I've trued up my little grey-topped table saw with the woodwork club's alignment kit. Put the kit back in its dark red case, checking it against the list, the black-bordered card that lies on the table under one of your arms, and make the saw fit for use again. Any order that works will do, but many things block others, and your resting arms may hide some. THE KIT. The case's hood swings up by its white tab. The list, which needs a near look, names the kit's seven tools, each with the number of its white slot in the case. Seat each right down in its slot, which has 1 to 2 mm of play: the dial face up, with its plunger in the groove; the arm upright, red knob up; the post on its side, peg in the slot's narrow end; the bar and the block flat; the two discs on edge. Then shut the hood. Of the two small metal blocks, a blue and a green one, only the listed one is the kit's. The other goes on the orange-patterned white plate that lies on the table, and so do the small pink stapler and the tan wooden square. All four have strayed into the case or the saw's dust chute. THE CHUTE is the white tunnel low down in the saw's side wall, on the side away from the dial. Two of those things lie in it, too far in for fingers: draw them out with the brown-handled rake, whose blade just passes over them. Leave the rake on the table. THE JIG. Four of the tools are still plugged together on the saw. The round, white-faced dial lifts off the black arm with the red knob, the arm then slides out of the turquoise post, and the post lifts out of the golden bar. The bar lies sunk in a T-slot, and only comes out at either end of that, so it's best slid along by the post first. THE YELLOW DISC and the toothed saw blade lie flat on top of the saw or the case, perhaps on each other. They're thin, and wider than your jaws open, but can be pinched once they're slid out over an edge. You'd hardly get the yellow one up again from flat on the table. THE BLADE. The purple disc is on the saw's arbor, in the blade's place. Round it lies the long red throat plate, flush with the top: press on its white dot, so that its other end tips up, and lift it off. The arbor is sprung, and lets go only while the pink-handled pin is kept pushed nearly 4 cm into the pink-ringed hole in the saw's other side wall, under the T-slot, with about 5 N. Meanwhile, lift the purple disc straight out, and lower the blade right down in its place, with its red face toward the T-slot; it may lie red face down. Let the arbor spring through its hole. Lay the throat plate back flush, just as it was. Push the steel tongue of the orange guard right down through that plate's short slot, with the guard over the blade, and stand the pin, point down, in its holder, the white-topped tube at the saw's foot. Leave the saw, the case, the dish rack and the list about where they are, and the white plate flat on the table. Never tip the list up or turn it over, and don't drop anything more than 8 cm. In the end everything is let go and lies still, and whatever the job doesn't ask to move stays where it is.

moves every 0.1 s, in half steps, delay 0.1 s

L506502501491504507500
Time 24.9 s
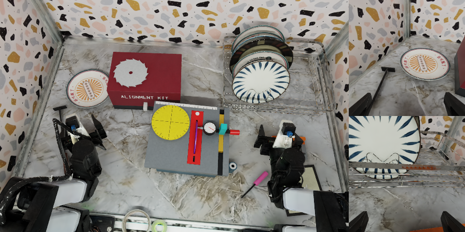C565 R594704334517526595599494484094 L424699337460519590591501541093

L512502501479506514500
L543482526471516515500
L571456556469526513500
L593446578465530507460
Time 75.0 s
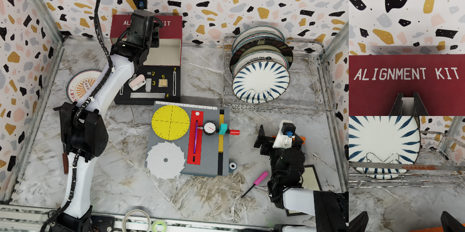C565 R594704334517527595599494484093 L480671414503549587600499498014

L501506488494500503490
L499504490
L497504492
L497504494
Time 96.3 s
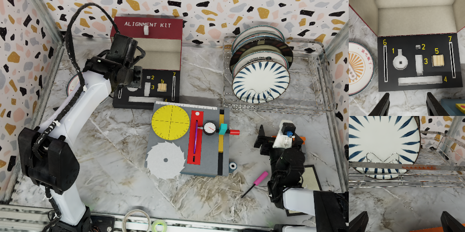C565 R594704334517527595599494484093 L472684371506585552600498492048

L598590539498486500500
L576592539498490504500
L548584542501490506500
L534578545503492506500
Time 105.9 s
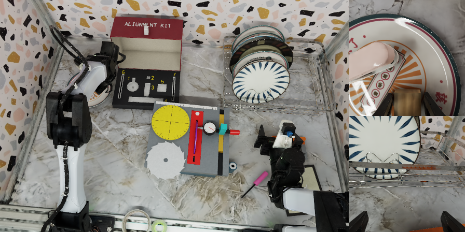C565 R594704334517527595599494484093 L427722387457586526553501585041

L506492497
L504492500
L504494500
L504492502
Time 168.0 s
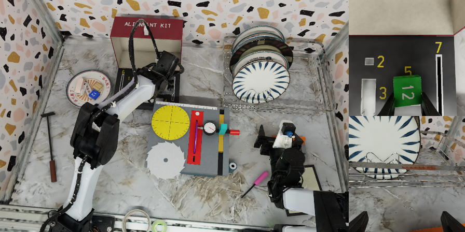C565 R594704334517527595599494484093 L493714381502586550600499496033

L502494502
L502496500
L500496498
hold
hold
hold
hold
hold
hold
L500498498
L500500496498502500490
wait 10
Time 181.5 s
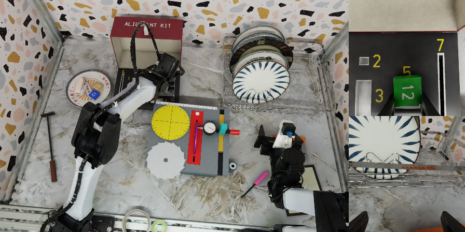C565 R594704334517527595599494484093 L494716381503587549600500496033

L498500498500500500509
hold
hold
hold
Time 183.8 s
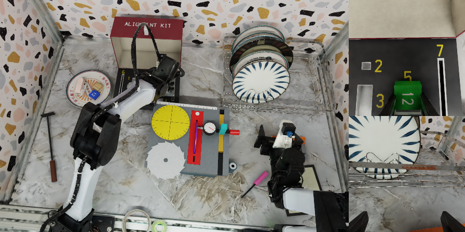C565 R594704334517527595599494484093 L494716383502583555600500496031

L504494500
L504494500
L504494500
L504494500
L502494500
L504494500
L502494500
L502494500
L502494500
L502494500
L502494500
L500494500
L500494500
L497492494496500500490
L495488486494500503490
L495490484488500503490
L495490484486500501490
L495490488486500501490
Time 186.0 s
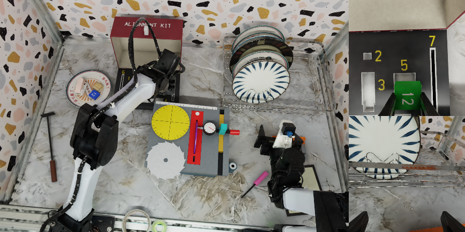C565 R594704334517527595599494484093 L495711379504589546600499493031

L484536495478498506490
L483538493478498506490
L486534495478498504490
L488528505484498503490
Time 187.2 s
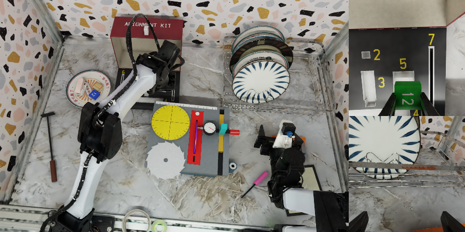C565 R594704334517527595599494484093 L495710379505594535600497493031

L495518509
L499502508
L503492508
L503490508
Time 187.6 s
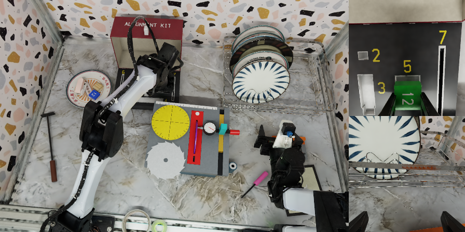C565 R594704334517527595599494484093 L493714379504594533600498494031

L501490506
L500492504
L500494502
L500496500
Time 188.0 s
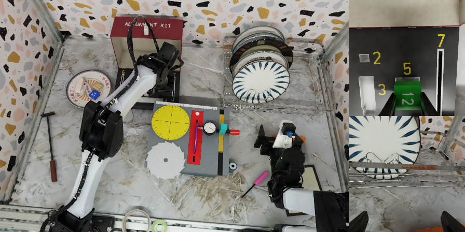C565 R594704334517527595599494484093 L494714380504594534600498494031

L500496500
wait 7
L502492500
L502488500502500498490
L502490500
L500494496
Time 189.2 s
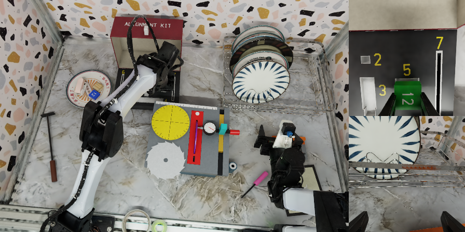C565 R594704334517527595599494484093 L494713381504594535600498494031

L500494496
L500494496
L500494496
L500494496
L500494496
L500494496
L500494496
L500496498
hold
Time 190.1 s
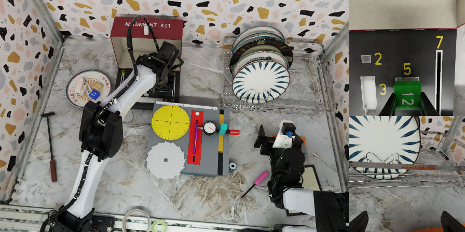C565 R594704334517527595599494484093 L494713380504593535600498494031

hold
hold
hold
hold
L502502500
hold
hold
hold
hold
L500502502
L500504502
L500504502
hold
L500504502
L500504502
L500504502
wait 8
L500508500
L500510500498500502490
L500514498
L498518498
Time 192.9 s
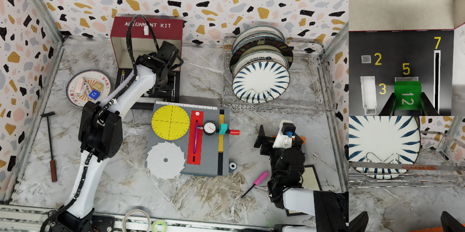C565 R594704334517527595599494484093 L494712381505593536600497494031

L498522496494500503490
L498526496494500505490
L498526496494500505490
L497524494494500505490
L498518496
L498514496
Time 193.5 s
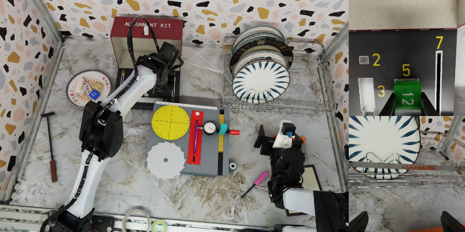C565 R594704334517527595599494484093 L494714381504593535600498494031

L498516496
L497516494
L495516492
L495510494
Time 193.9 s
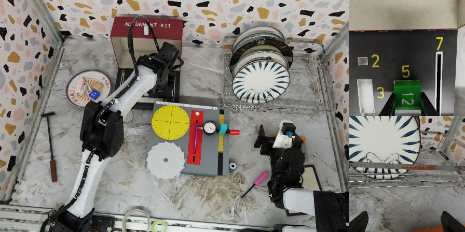C565 R594704334517527595599494484093 L494715381504594535600498494031

L497504494
L498502496
hold
hold
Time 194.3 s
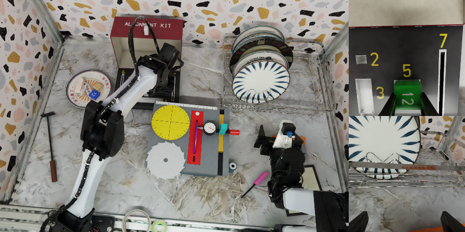C565 R594704334517527595599494484093 L494715380503594534600499494031

hold
L500492500502500500490
L500484500
L500478502504500498490
L500472502506500497490
L502472504506500497490
L502472504506500497490
L502472504506500495490
L502472504506500495490
L502472504506500495490
L502474504506500497490
L502474504506500497490
L502474504506500497490
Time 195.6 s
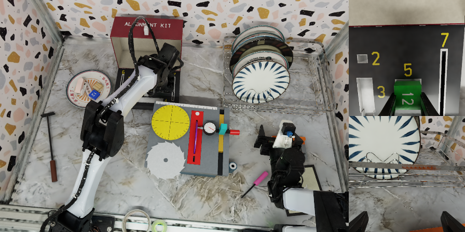C565 R594704334517527595599494484093 L493715380503594533600499494031

L502478502
L502486502
hold
L500508500
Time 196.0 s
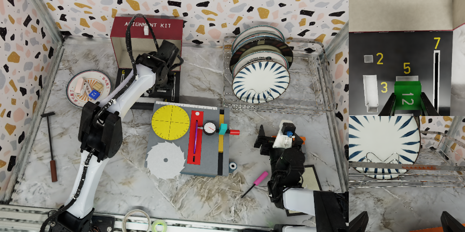C565 R594704334517527595599494484093 L494711381504593536600498494031

L500510500
L500510500
L500510500
L500510500
L500510500
L500510500
L500510498
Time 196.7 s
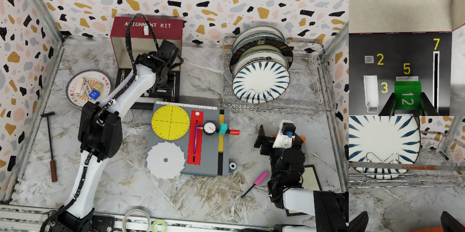C565 R594704334517527595599494484093 L494711381504593537600498494031

L498510498
L498514498
L498516498
L500516498496500500490
L500516498
L502518498
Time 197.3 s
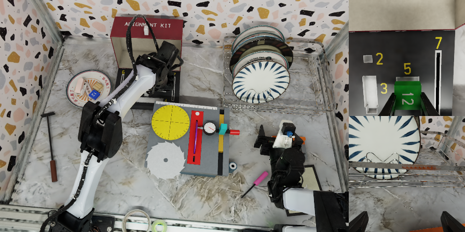C565 R594704334517527595599494484093 L493712381504593536600498494031

L502520498496500500490
L500524498494500503490
L500526498494500503490
L500524498494500503490
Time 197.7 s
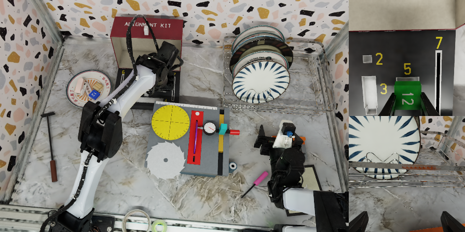C565 R594704334517527595599494484093 L493712381504593536600498494031

L500524498494500503490
L500520498
L502518498
L502518498
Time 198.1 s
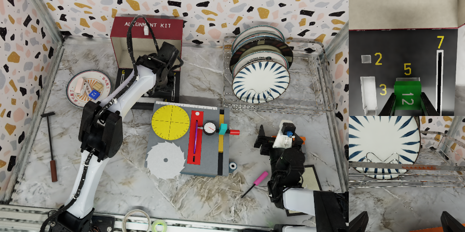C565 R594704334517527595599494484093 L493713381504593536600498494031

L500518498
L500514498
L500506498
hold
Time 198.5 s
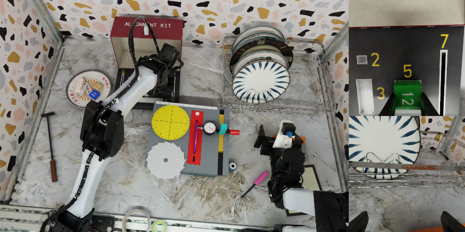C565 R594704334517527595599494484093 L493716381503594534600499494031

hold
hold
hold
hold
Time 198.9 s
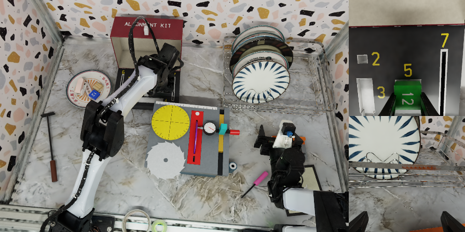C565 R594704334517527595599494484093 L493715380503594534600499494031

L500492500
L500484502504500498490
L502480502
L502476502506500495490
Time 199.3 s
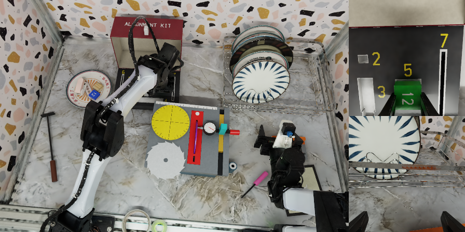C565 R594704334517527595599494484093 L493715380503594534600499494031

L502476502506500495490
L502476502
L502476502
L502476502506500495490
L502476502506500495490
L502476502506500495490
L502478502
L502478502
L504478504
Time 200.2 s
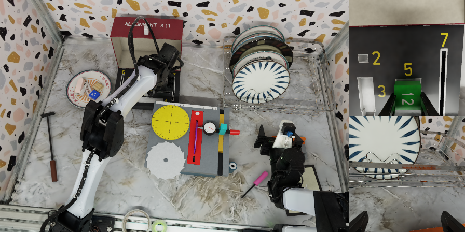C565 R594704334517527595599494484093 L493715380503594534600499494031

L504484504
L502494502
hold
L502504498
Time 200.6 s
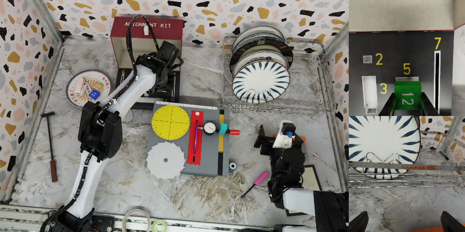C565 R594704334517527595599494484093 L494712381504593536600498494032

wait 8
L498504498
L500504498
hold
hold
hold
hold
L500500502
hold
hold
hold
hold
hold
L498502502
L498502502498500502490
L498502502
hold
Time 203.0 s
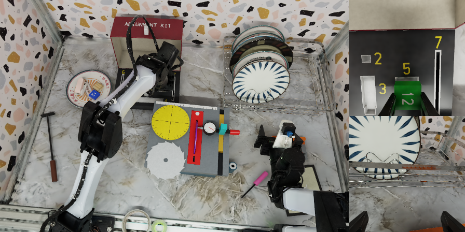C565 R594704334517527595599494484093 L494712381504593536600497494032

L498506500
L496512498
L496514496
L496516498
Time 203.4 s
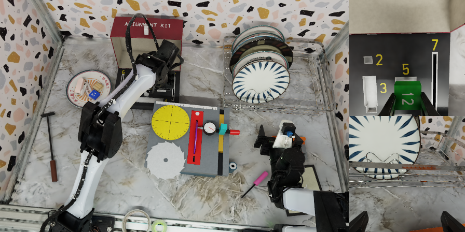C565 R594704334517527595599494484093 L494710381505593537600497494032

L496518498
L498516498
L498508500
hold
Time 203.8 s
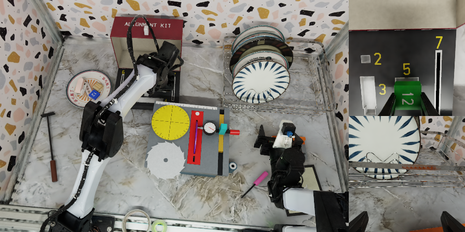C565 R594704334517527595599494484093 L494713381504594535600498494032

hold
L498496502
L498496502
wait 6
L500502500
L500504500
L500508500
L500512500498500500490
L498516498
L498520498
L498520498
L498520498
L498520496
L498520496
L500520496
L500518496
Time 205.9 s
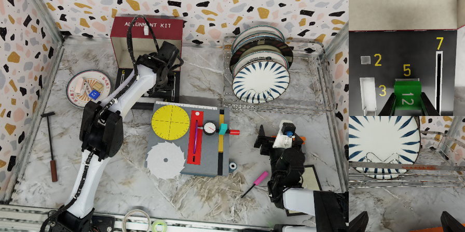C565 R594704334517527595599494484093 L494713381504594535600498495032

L500516496
L500512498
L500508498
L502506500
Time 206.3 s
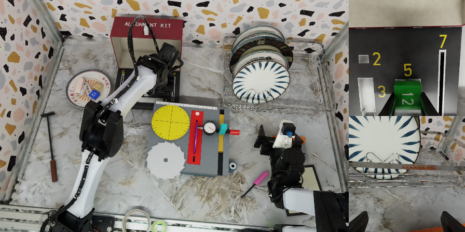C565 R594704334517527595599494484093 L493715380503594534600498495032

L500504500
hold
hold
hold
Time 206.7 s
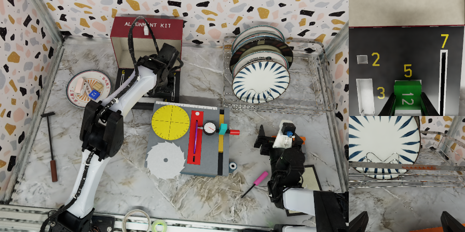C565 R594704334517527595599494484093 L493715380503594534600499495032

hold
L502492500
L502484502
L502478502504500498490
L502470502
L502472500
L502474500
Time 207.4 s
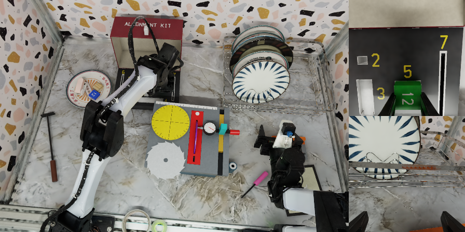C565 R594704334517527595599494484093 L493715381503594534600499495032

L502474500
L502474500
L502474500
L502474500
L502474500
L502474500
L502474502
L502476502
L502478502
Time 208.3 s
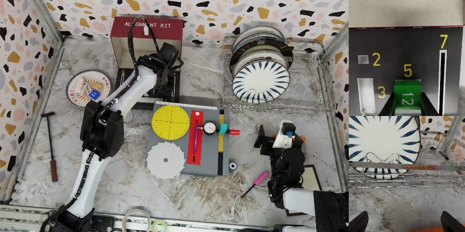C565 R594704334517527595599494484093 L493715381503594534600499495032

L502482502
L502488502
L502496500
hold
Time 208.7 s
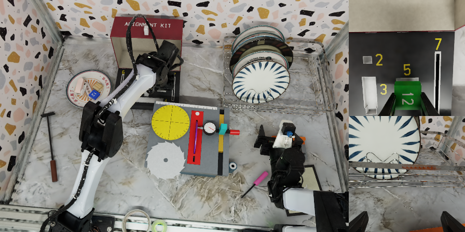C565 R594704334517527595599494484093 L494712381504593536600498495032

L500504498
L500504498
L500504498
L500504498
L500504498
L500504498
L500504498
L500504498
L500506496
L502506496
L504504498
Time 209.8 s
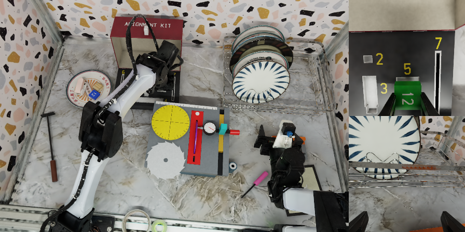C565 R594704334517527595599494484093 L493712380504594535600498495032

L506500501
L504500502
L504500502
L504500502
L506498501
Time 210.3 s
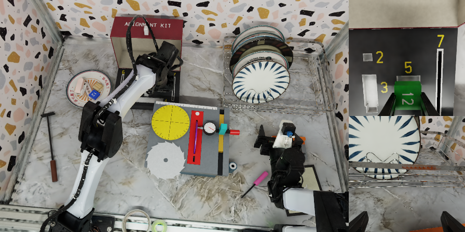C565 R594704334517527595599494484093 L493712380503594535600498495032

L504500502
hold
hold
hold
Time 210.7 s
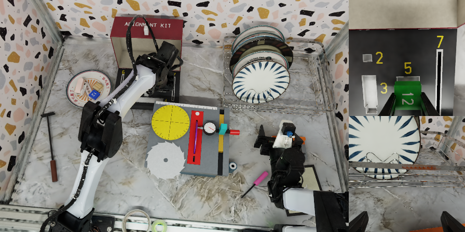C565 R594704334517527595599494484093 L493713380504593535600498495032

hold
hold
hold
hold
L500502500
hold
hold
hold
hold
L502502500
L502502502
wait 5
L500506502498500502490
L500510500
L500514500
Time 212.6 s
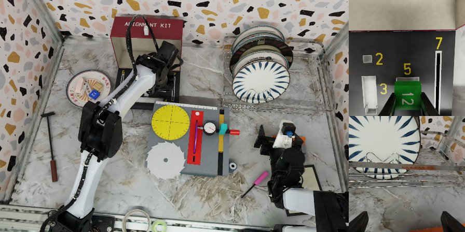C565 R594704334517527595599494484093 L494712381504593536600497495032

L498524496494500503490
L497528494494500505490
L497532494492500505490
L497532494492500505490
L497530494492500505490
L497532494492500505490
L497532494492502505490
L497530494492502505490
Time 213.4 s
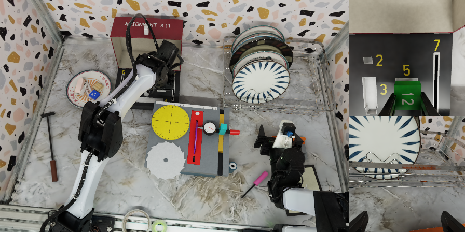C565 R594704334517527595599494484093 L494712381504593536600497495032

L497522494494502503490
L498510496
hold
hold
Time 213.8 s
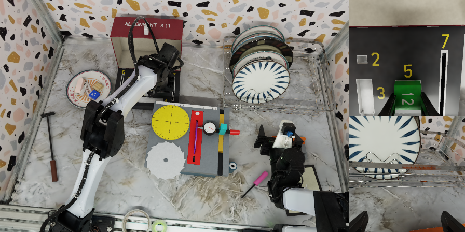C565 R594704334517527595599494484093 L493716380503594533600499495032

hold
L500490500
L500482502504500498490
L502476502
L502470502506500497490
L502470502506500497490
L500472502506500497490
L500472502506500497490
L502472502506500497490
L502472502506500497490
L500472502506500497490
L500472502
L502474502
L500482502
L500496502
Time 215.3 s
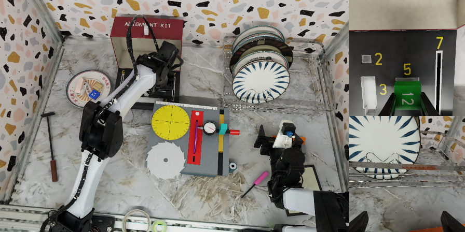C565 R594704334517527595599494484093 L494712381504593535600498495032

hold
L500506500
L500506500
L500506500
L500506500
L500506500
L500506500
L500506500
L500504500
hold
L498506500
L498506500
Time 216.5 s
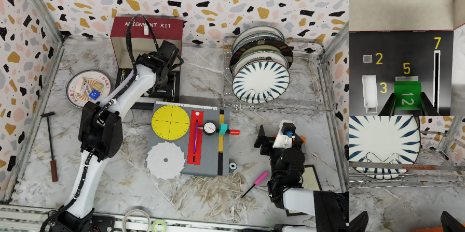C565 R594704334517527595599494484093 L494712381504593536600498495032

L498504500
hold
L498496502
L498496502
